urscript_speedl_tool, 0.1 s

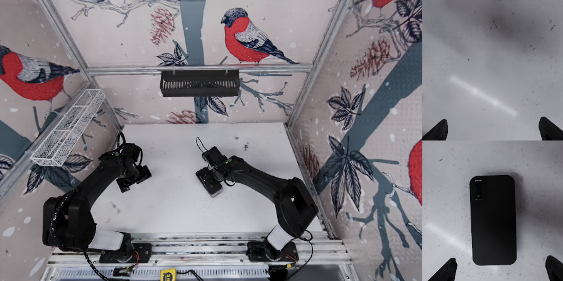R 1 769 418, -24 91 34, 82 1 57, 92. L -355 778 398, -8 99 15, 82 -3 58, 92. Camera 883, -1 76 64, 100 1 0

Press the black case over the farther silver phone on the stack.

speedl(in_tool([0.001, 0.001, 0.016, 0.00, 0.02, -0.05]), a=5) # right
rq_move(0) # right
speedl(in_tool([0.000, 0.000, 0.000, 0.00, 0.00, 0.00]), a=5) # left
rq_move(0) # left
